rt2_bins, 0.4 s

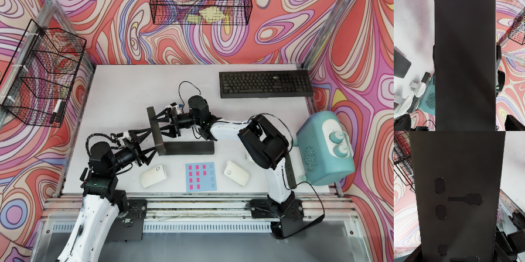R 280 163 183, -14 99 -9, -35 -13 -93, 56. L 210 168 199, 66 -73 -17, 35 9 93, 88. Camera -142 -2 945, 46 1 -89, 0 -100 -1

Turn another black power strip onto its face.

0 128 128 128 128 128 128 214 135 122 125 128 127 129 13
